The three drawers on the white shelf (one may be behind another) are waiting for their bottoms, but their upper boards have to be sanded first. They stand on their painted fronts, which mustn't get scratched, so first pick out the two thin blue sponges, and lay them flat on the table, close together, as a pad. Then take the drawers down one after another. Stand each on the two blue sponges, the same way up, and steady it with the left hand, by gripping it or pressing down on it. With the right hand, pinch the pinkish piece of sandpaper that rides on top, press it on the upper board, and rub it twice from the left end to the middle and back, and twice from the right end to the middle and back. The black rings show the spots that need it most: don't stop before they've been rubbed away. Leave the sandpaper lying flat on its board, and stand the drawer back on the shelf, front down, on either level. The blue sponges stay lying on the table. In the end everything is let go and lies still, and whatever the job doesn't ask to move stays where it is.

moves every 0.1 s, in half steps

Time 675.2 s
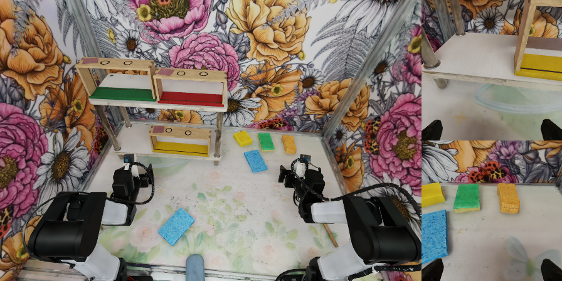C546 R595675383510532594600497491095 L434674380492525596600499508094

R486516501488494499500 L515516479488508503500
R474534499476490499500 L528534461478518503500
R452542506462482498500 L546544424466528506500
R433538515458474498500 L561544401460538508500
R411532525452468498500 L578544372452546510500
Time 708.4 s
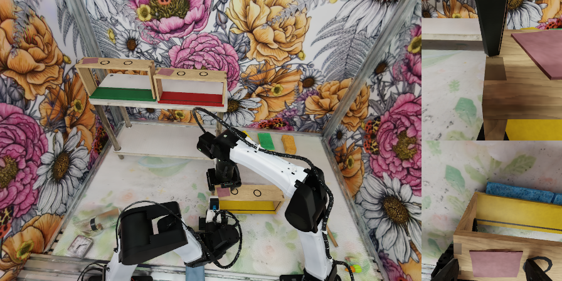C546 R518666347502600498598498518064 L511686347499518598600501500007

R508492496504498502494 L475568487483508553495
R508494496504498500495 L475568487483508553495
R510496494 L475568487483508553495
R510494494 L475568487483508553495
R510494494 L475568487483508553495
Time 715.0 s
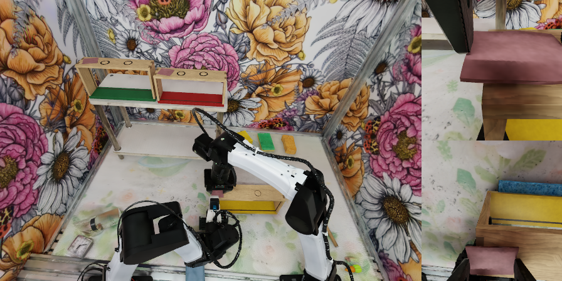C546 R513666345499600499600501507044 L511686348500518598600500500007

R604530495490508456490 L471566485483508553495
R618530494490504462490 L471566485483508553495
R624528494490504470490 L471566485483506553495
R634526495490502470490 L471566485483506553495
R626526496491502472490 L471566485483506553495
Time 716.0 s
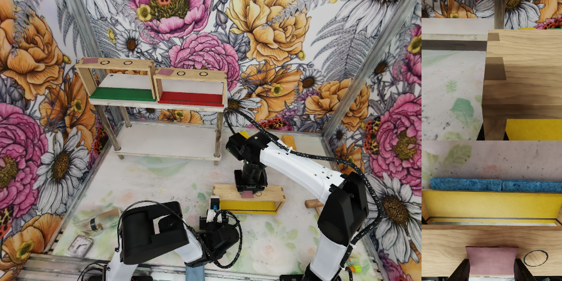C546 R542666345505600498600495505044 L511686348501518598600500499007

R540518498492500508490 L469566486483506553495
R470516504497500528490 L469568486483506553495
R436518503497498524490 L469568486483506553495
R426520502497500518490 L469568486483506553495
R416520500497500516490 L469568486483506553495
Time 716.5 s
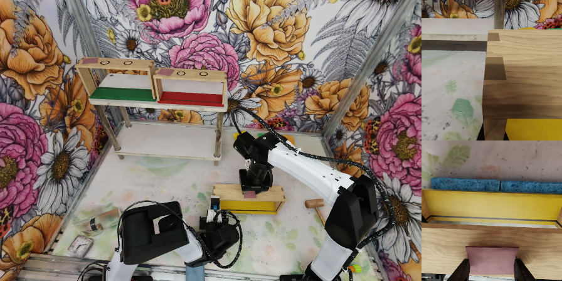C546 R541666345498600499600502505044 L512686348501518598600500499007

R416520502497502510490 L467568486483506553495
R424520504494504508490 L467568486483506553495
R428522504494506504490 L469568486483506553495
R432524503494506504490 L469568486483506553495
R434524501494506502490 L469568486483506553495
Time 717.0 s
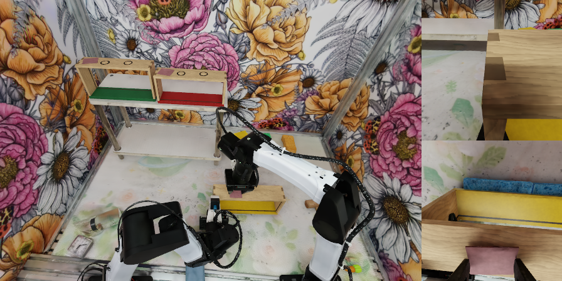C546 R529666345495600499600505507044 L511686348501518598600500499007

R434526499494506502490 L469566486483506553495
R432526499494506500490 L469566486483506553495
R434530497494506500490 L469566486483506553495
R436530497494506498490 L469566486483506553495
R438530499496506496490 L469566486483506553495
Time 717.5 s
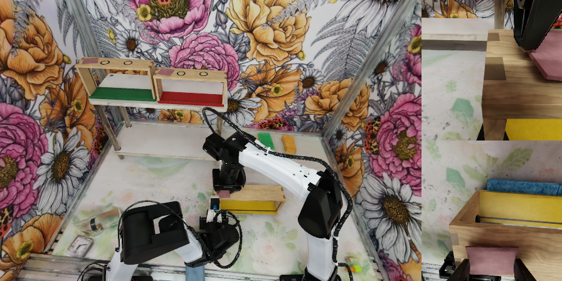C546 R518666345495600499600505506044 L511686348501518598600500499007

R436530501496504492490 L469566486483506553495
R478514501497506488490 L469566486483506553495
R522500503501508484490 L469566486483506553495
R536500502499508486490 L469566486483506553495
R534502502499508488490 L469566486481506553495
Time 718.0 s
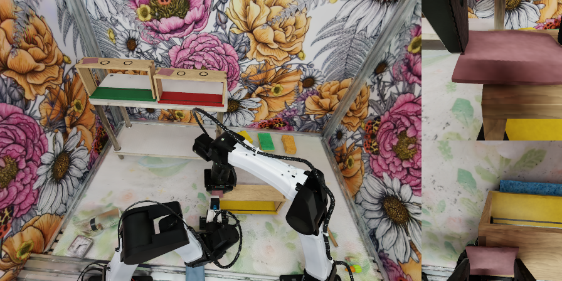C546 R513666345498600500600502507044 L511686348501518598600500499007

R526502501499506490490 L469566486481506553495
R522502503500506492490 L469566486483506553495
R522500501500506492490 L469566486483506553495
R520500501500506492490 L469566486483506553495
R518502501500506494490 L469566486483506553495
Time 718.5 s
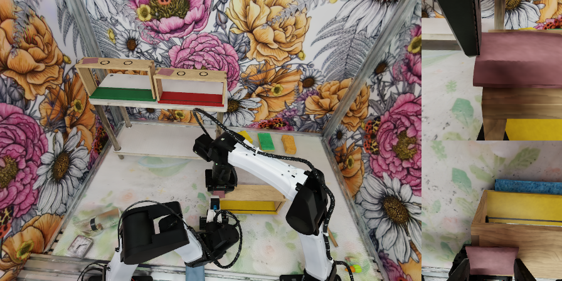C546 R515666345500600500600500506044 L511686348501518598600500499007

R514500501 L469566486483506553495
R508500502 L469566486483506553495
R506500500 L469566486483506553495
L469566486483506553495
L469566486483506553495
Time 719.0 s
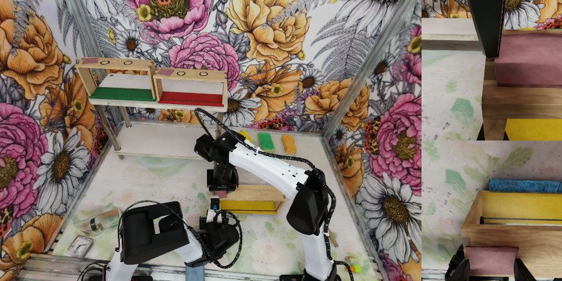C546 R516666345502600499600498504044 L511686348501518598600500499007

L469566486483506553495
L469566486483506553495
L469566486483506553495
R534490504500494502490 L469566486483506553495
R570482506502490502490 L469566486481506553495
R627482510502490502490 L469566486483506553495
R655482514504488504490 L469566486483506553495
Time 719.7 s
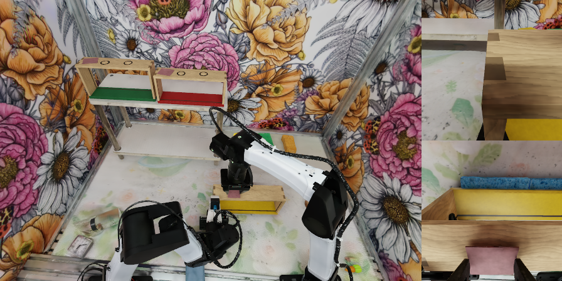C546 R532665345504600497600496502044 L512686348501518598600500499007

R669488513506488506490 L469566486483506553495
R669492515506486506490 L469566486483506553495
R641502517506488504490 L469566486483506553495
R615510518506490504490 L469566486483506553495
R557522515502488504490 L469568486481506553495
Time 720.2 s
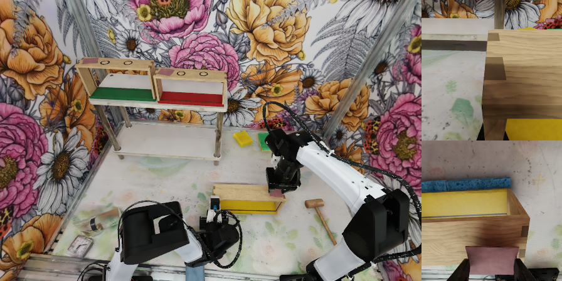C546 R567663345503600498600497496044 L512686348501518598600500499007

R514530509498488504490 L467566486483506553495
R476528509497488512490 L467566486483506553495
R460526508497492520490 L467566486483506553495
R436520511497496520490 L469566486483506553495
R417518512499498516490 L469568486481506553495
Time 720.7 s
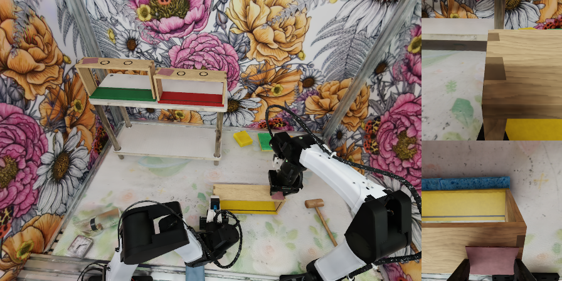C546 R567666345500600497600500499044 L512686348501518598600500499007

R399514513499498514490 L467566486483506553495
R389512516499498514490 L469568484483506553495
R389514518499500514490 L469566486483506553495
R391514516499500512490 L467568486481506553495
R392516511499502512490 L469568486481506553495
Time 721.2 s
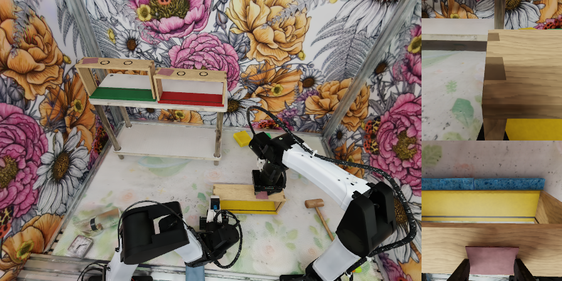C546 R552666345499600498600501501044 L511686348501518598600500499007

R392516509497502510490 L469568486481506553495
R396518509496500504490 L469566486483506553495
R396518511498498500490 L469566486483506553495
R466520502493498480490 L469566486481506553495
R538518490490500462490 L469566486481506553495
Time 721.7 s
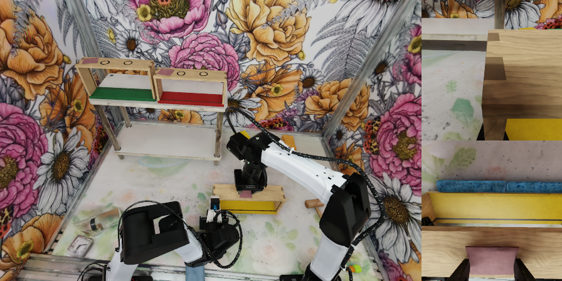C546 R539666346502600499600498502044 L511686348500518598600500499007

R574518490488500469490 L469566486483506553495
R589518487489498473490 L469566486483506553495
R602518489487496479490 L469566486483506553495
R605518487487496481490 L469566484483506553495
R595518487487492485490 L467568484481506553495
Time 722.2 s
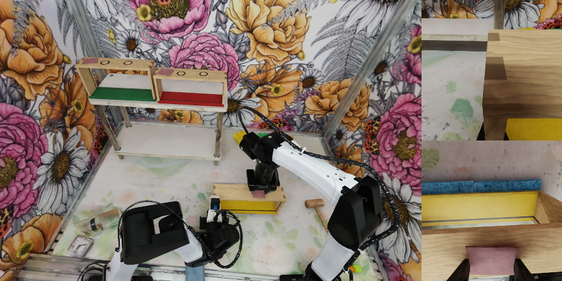C546 R553666346508600498600492499044 L512686348501518598600500499007

R587518488489490487490 L467568484483506553495
R583518488489490489490 L467568484481506553495
R582518492490490491490 L467568484481506553495
R576514494492492496490 L467568484481506553495
R570514498494492502490 L467568484481506553495
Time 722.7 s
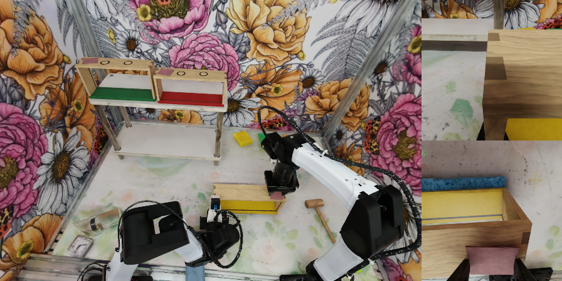C546 R568666345509600496600491499044 L512686348501518598600500499007

R508512504497494520490 L467568484483506553495
R445510513500494538490 L467568484483506553495
R405510515502494536490 L467568484483506553495
R391512516501494528490 L467568484483506553495
R390510512501496516490 L465568484483506553495
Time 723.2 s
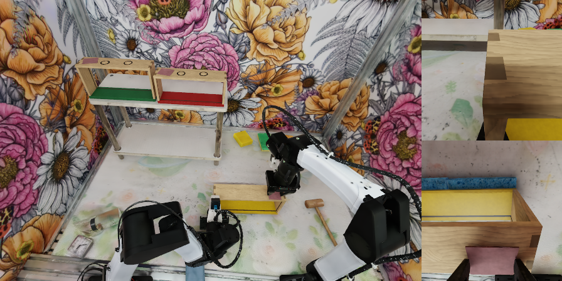C546 R564666345499600497600501500044 L512686348501518598600501499007

R393512513499498512490 L467568484481506553495
R393512515499500512490 L467568484481506553495
R395514515499502512490 L467568484483506553495
R395514513497502510490 L467568484483506553495
R394516511496502508490 L467568484483506553495
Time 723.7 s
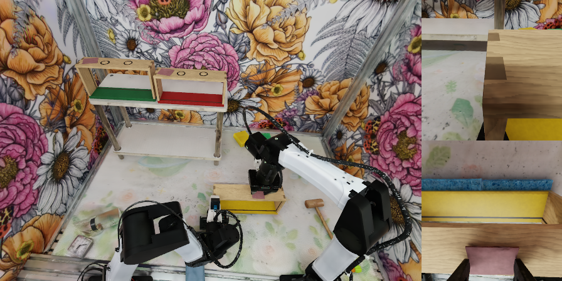C546 R549666345498600499600502501044 L512686348500518598600500500007

R396518509496500504490 L467568484481506553495
R398518507498498500490 L467568484483506553495
R466520500493498482490 L467568486483506553495
R536518492490500464490 L467566486483506553495
R574518490488500469490 L467568486483506553495
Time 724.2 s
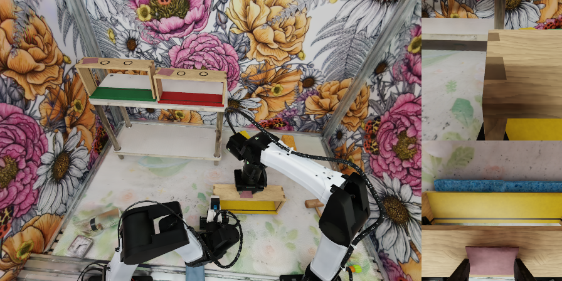C546 R540666346504600499600496502044 L512686348500518598600500500007

R590518489489498473490 L467566484483506553495
R602518489489498477490 L467566484483506553495
R603518487489496481490 L467568484483506553495
R595518487489492485490 L467568484481506553495
R588516490489490487490 L467568484483506553495
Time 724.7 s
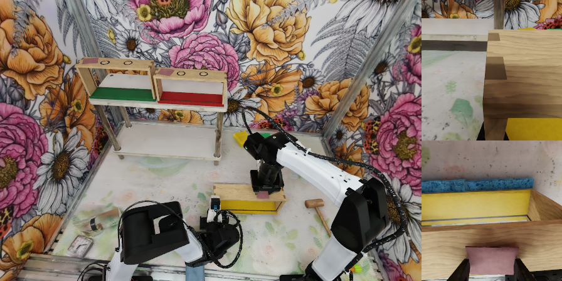C546 R556666345508600498600492499044 L512686348501518598600500499007

R582516492489490489490 L467568484483506553495
R580516494490490493490 L467568484481506553495
R576514494492492496490 L465568484481506553495
R574514496494494500490 L465568484481506553495
R524502507501494510490 L465568484483506553495
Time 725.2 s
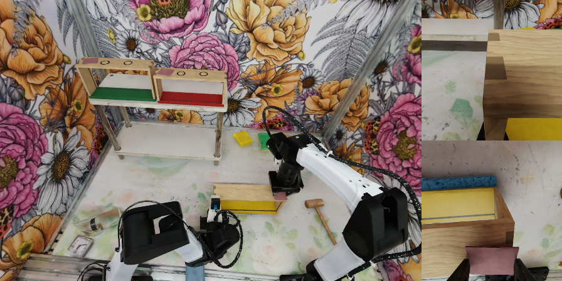C546 R572666344509599496600491498044 L512686348501518598600500499007

R475492517507492518490 L465568484483506553495
R457492518509490518490 L465568484483506553495
R459492518507490516490 L465568484481506553495
R471492517507492512490 L465568484481506553495
R475492515506492510490 L465568484483506553495
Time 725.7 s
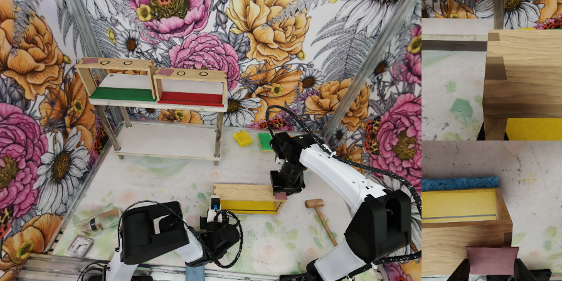C546 R571666345505600497600495498044 L512686348501518598600500499007

R477492517506492510490 L465568484483506553495
R477492517506492510490 L465568484483506553495
R481494515504494508490 L465568484483506553495
R487496511504496504490 L465568484483506553495
R492500504 L465568484483506553495
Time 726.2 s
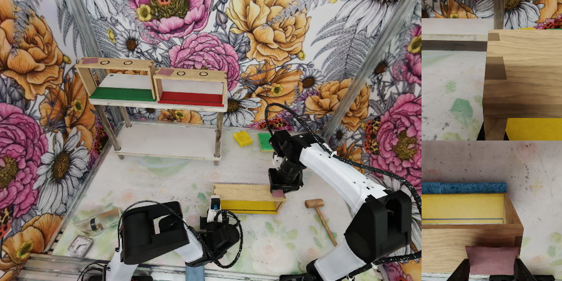C546 R568665347501600500600499501044 L512686348501518598600500499007

R496504502 L465568484483506553495
R500502500 L465568484483506553495
L465568484483506553495
L465568484483506553495
L465568484483506553495
L465568484483506553495
L465568484483506553495
L465568484483506553495
L465568484483506553495
L465568484483506553495
L465568484483506553495
R502502500498500500520 L465568484483506553495
R502502500498500500520 L465568484483506553495
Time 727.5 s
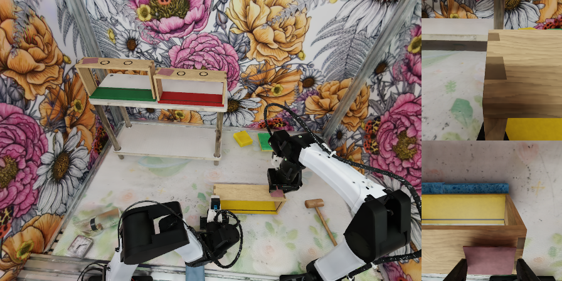C546 R568665347501600500600499501055 L512686348501518598600500499007

R502502500498500500514 L467568484483506553495
L465568484483506553495
L465568484483506553495
L465568484483506553495
R503478490496498498500 L476536491490500533495
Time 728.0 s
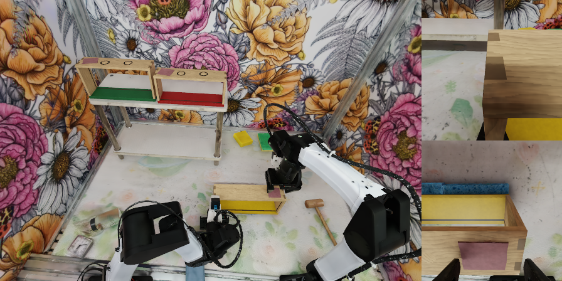C546 R568665347501600499600499501062 L512686348501518598600500499007

R505456482492496498500 L486502499499494512495
R525436487494492498500 L490484501504490502495
R546430490494488498500 L494468504508488492495
R594454491494486500500 L492470504506488492495
R628476494494486500500 L492472504506488494495
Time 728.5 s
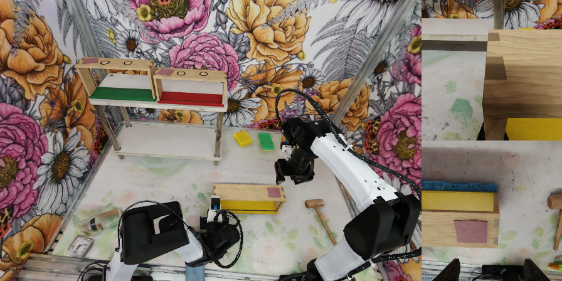C546 R576653349501600500600499504062 L512685348500518598600500500007

R636494491494490500500 L492472502506488494495
R622492490496490500500 L492472502506488494495
R590492489498488500500 L494442504507488490495
R572490492500490500500 L494414504509488486494
R546494496500492500500 L490380508509492482494
